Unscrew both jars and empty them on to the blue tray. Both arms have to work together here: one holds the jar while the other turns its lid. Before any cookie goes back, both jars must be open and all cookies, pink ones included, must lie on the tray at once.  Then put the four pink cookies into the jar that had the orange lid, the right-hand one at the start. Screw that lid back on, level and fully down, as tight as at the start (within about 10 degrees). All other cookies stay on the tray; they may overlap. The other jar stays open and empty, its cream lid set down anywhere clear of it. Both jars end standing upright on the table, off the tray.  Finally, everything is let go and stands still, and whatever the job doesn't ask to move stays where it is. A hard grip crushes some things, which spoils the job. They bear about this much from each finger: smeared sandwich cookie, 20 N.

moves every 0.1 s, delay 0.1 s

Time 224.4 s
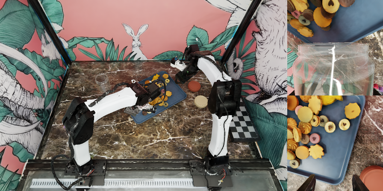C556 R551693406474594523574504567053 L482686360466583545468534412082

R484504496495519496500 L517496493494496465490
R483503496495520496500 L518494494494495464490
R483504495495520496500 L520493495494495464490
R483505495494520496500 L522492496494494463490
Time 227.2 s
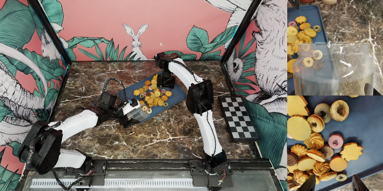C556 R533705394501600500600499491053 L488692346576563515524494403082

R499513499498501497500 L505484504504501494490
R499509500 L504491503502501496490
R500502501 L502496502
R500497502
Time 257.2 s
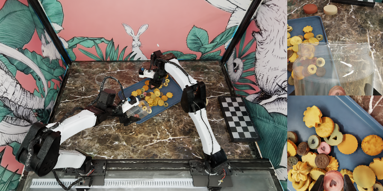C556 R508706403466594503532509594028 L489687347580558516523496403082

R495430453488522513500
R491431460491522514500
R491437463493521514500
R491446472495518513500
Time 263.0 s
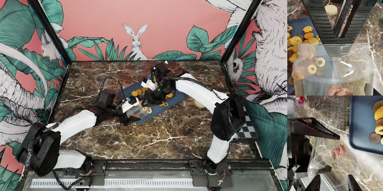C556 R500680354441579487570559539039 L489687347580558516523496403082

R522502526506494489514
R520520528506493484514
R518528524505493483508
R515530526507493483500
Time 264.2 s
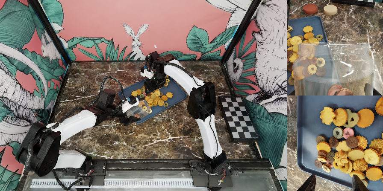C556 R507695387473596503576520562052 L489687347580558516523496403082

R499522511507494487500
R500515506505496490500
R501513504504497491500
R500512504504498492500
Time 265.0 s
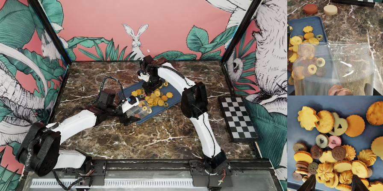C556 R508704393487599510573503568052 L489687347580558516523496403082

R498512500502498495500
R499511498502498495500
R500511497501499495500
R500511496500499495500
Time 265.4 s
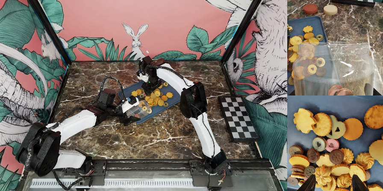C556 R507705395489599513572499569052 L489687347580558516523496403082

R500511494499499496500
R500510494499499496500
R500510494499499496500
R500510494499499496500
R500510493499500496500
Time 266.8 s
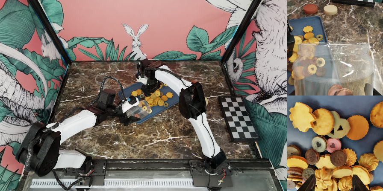C556 R507708393492599513571496570053 L489687347580558516523496403082

R497500503
R494501506
R488506511500500501495
R484510514501500501495
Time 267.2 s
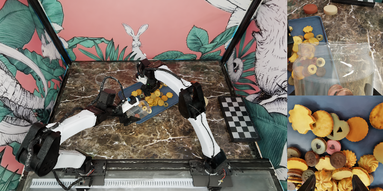C556 R506708394492599513572496570052 L489687347580558516523496403082

R487509509500499501493
R490511505499499500493
R492509503500499500493
R492509504500500500493
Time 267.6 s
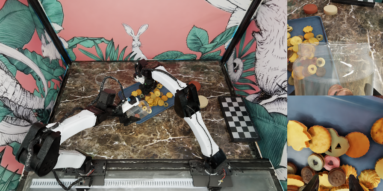C556 R503713398492599513572496570042 L489687347580558516523496403082

R493508503
R493507504
R495506502
R495506502
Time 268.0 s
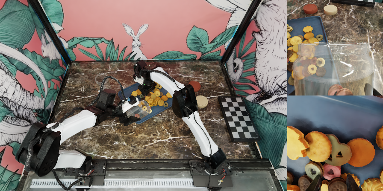C556 R502716399492599513572497569036 L489687347580558516523496403082

R495509502
R495510502
R495511503
R496509502
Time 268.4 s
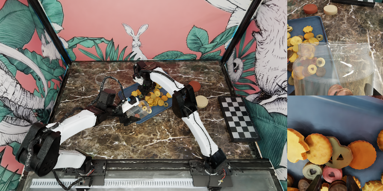C556 R501717399492599513572497569036 L489687347580558516523496403082

R497504502
R497505501
R497504501
R497504501
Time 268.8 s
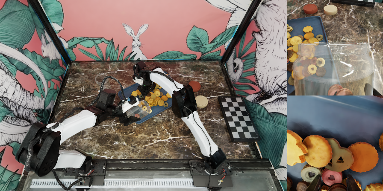C556 R501718399492599513572497569036 L489687347580558516523496403082

R497504501
R498504500
R500504499
R501504498
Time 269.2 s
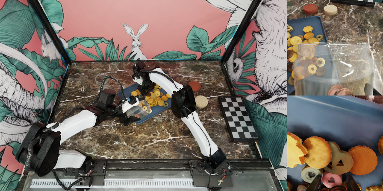C556 R500718400491599514572497569036 L489687347580558516523496403082

R501504498
R501504498
R501504498
R501504498
R501504498
R501504498
R501504498500499500536
R501504498500499500536
R501505496498499500519
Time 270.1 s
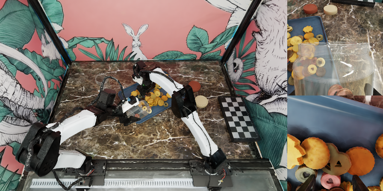C556 R500717401491598516572495569062 L489687347580558516523496403082

R502505494497499499500
R502505493497499499500
R502505494497499499500
R502504494497499499500
R502504494497499499500
R502504494497499499500
R502503494497499499500
R502499493497499499500
R503494492497499499500
R504488492497499499500
R504482491497499499500
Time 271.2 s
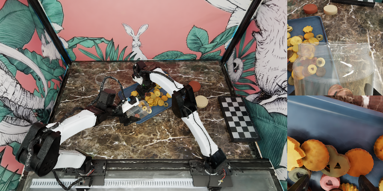C556 R500717402490598517572495569072 L489687347580558516523496403082

R504481491497498499500
R502480495499496500500
R500483500501492501495
R498485503502489502495
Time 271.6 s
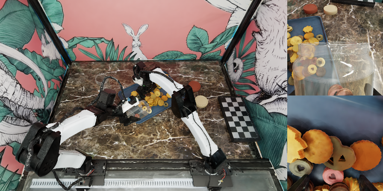C556 R501718398493599512571497570071 L489687347580558516523496403082

R497485504503490503493
R497484505503489504493
R497485506504488504493
R497485506503490504493
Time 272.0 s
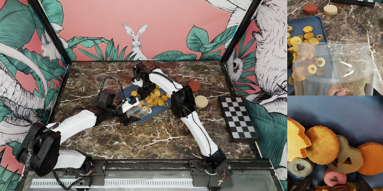C556 R501720398493599510565497576062 L489687347580558516523496403082

R498485505503494504493
R498485505502496504493
R498485505502498504493
R499485505502499504493
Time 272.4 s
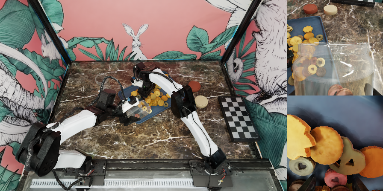C556 R501720398493599510559496581051 L489687347580558516523496403082

R499484505502499504493
R499485505502500504493
R499485504502500503493
R498485504502500503495
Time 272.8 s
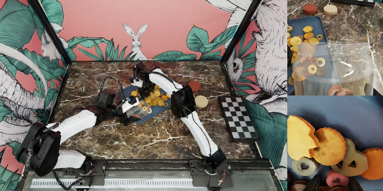C556 R500720398491599510558497582040 L489687347580558516523496403082

R499486504503500502500
R499486505503500502500
R500487505503501501500
R500487505503501501500
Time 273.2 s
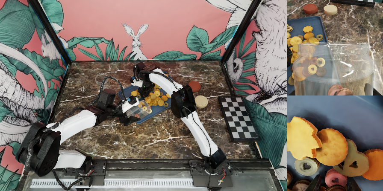C556 R499719397490599509557499582037 L489687347580558516523496403082

R500488504503501501500
R501492502
R501497501
R502504499
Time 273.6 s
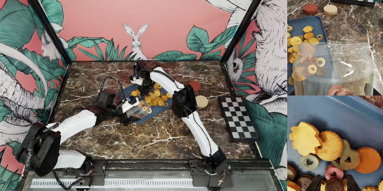C556 R499714399487598512558497582037 L489687347580558516523496403082

R503508498
R503509498
R502508498
R502507499
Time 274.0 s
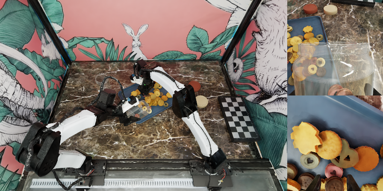C556 R499714399488598512558497582037 L489687347580558516523496403082

R501506499
R501505499
R500505499
R500503500
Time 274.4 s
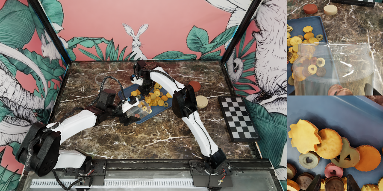C556 R499715398489599512558497582037 L489687347580558516523496403082

R499503501
R499503501500502500500
R499503501500504500500
R498503502500508500500
R498503502501511501500
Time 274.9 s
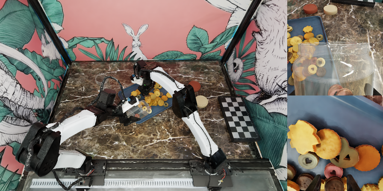C556 R500715399489599512560497580037 L489687347580558516523496403082

R497503501501512501500
R498503501501511501500
R497496502502507501500
R497492504502504502500
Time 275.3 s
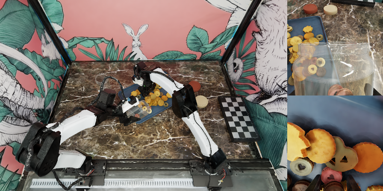C556 R501718399491599512568497573037 L489687347580558516523496403082

R497491502502502502500
R497491502
R496492501
R498492501
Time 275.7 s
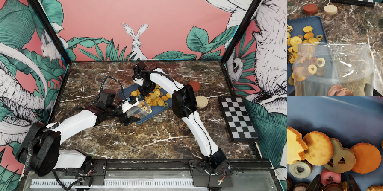C556 R501718399491599513570497571037 L489687347580558516523496403082

R498492501
R498492500
R498493500
R499494500
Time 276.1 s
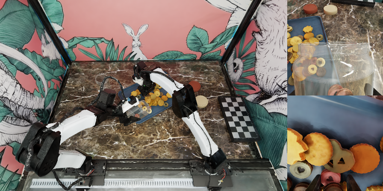C556 R501717400490599514571497571037 L489687347580558516523496403082

R499496499
hold
R499502499
R499503499
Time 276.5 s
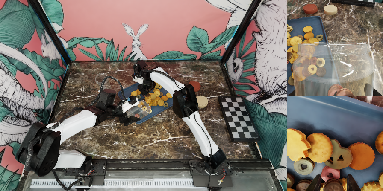C556 R500715400490598515571497571037 L489687347580558516523496403082

R499503499
R499503499
R499502499
R500502499
R499502499
R500502499
R500502499
R500504500
R500506500
R499508501
R499511501
R499513501
R499516501
R499519501
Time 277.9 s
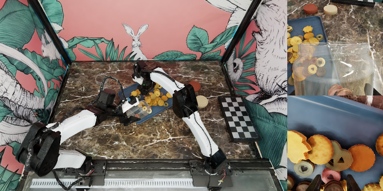C556 R500716400489598516571496571037 L489687347580558516523496403082

R499517500
R499517500
R500517499
R501517498498500498500
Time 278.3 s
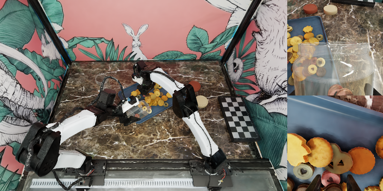C556 R499716401488598517571496571037 L489687347580558516523496403082

R501517498498500498500
R501517498497500498500
R502516498497500498500
R502512499
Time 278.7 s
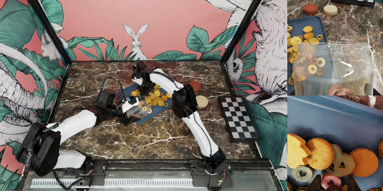C556 R499718400489598516570496571037 L489687347580558516523496403082

R501504500
R501504500
R501504500
R501504499
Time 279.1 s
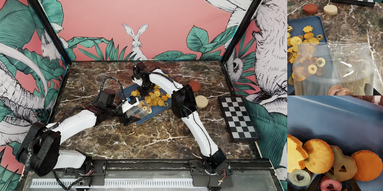C556 R499719401489598515570497571037 L489687347580558516523496403082

R501504499
R502504499
R502504499
R502504499
R501503499
R501504499
R502503499500500499495
R501503499500500500495
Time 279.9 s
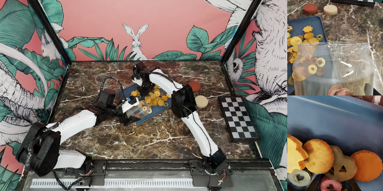C556 R499719401490598515570496571036 L489687347580558516523496403082

R501503499499500500493
R501503498499500500493
R501503498499500499493
R502503498499500499493
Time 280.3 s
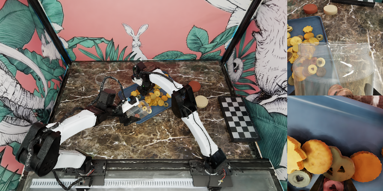C556 R499719401489598516570496571028 L489687347580558516523496403082

R502499498499500499495
R502495498499500499495
R502483498499500499506
R501470499
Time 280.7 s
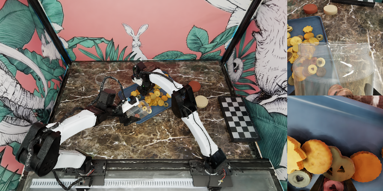C556 R499719401489598516570496571028 L489687347580558516523496403082

R501459498501500501500
R501447499504500503500
R501446499506500504500
R498443503508500506500
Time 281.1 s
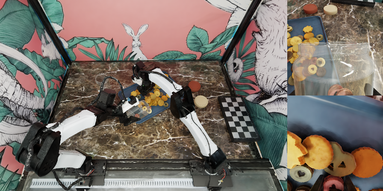C556 R500719399492599512570497571028 L489687347580558516523496403082

R496443506509500507500
R496444507509500507500
R496449506509500506500
R496451506508500506500
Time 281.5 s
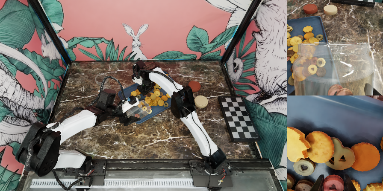C556 R500717399492599512570497571028 L489687347580558516523496403082

R496451507509500506500
R496451507509500506500
R495453507509500506500
R496461506507500505500
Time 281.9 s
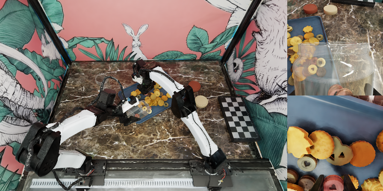C556 R500712399490599514570497571028 L489687347580558516523496403082

R497476504505500503500
R499491502
R501502500
R501505499
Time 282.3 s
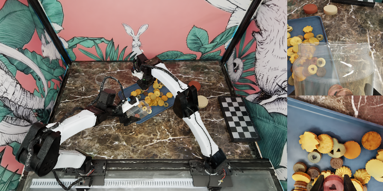C556 R499703401487597520570495571028 L489687347580558516523496403082

R501505499
R501505499
R500503500
hold
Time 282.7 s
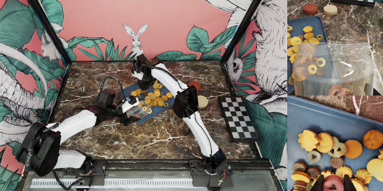C556 R500704400487597518570496571028 L489687347580558516523496403082

R499500502
hold
hold
hold
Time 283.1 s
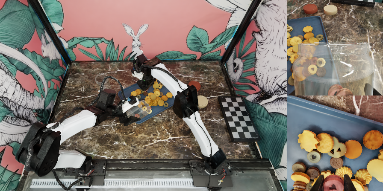C556 R499704400487597519570496571028 L489687347580558516523496403082

R502496497498501502500
R504493492497502503500
R511481480493504507500
R516467471490506512500
R519451463488508517500
R521443460487510521500
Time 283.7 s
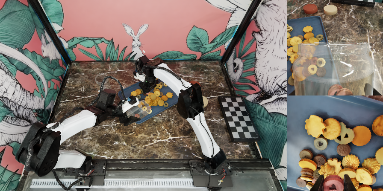C556 R503701392484598511572504569028 L489687347580558516523496403082

R518449452484511522500
R512457444482511522500
R502470444482509520500
R496478449483508519500
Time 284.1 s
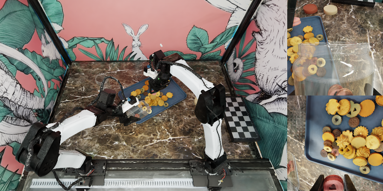C556 R511685377467594502576526559028 L489687347580558516523496403082

R492483456484507517500
R492488468488506513500
R489488474489506512500
R487488477490505511500
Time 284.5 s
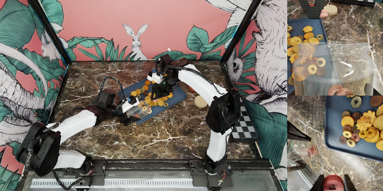C556 R511681364455589493576542550028 L489687347580558516523496403082

R487488478491504510500
R487488479492503509500
R489490482493503508500
R491492485493502507500
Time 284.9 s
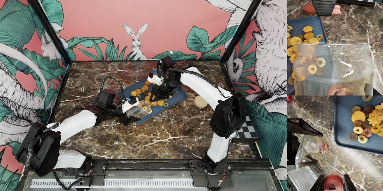C556 R509678358448585490574551544028 L489687347580558516523496403082

R488491486493502507500
R485490485492502508500
R486492487493501506500
R490493490495501505500
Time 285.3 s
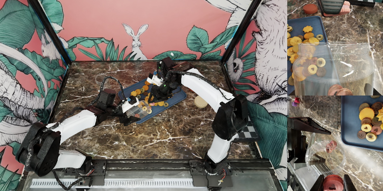C556 R506676355444582488573556539028 L489687347580558516523496403082

R494496494496501504500
R496496495497500503500
R496497495497500503500
R496497495497499503500
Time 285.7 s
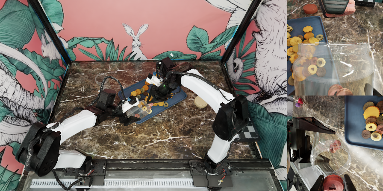C556 R505675355442581488572558538028 L489687347580558516523496403082

R497498496498499502500
R498499496
R499500497
hold
